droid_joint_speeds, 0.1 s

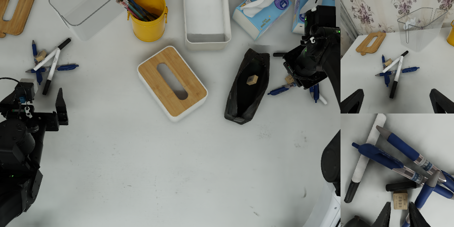R joints -4 133 107 -61 5 55, 460 -351 30, 7 -9 -99, -86 -51 -2, 24. L joints -2 85 22 42 -5 6, 383 304 107, 93 5 -37, 0 -99 -13, 89. Camera 153 6 868, 23 -2 -97, 0 -100 2

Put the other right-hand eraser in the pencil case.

[0.00, 0.03, 0.05, -0.04, 0.00, -0.02, 0.61, 0.00, 0.00, 0.00, 0.00, 0.00, 0.00, 0.00]
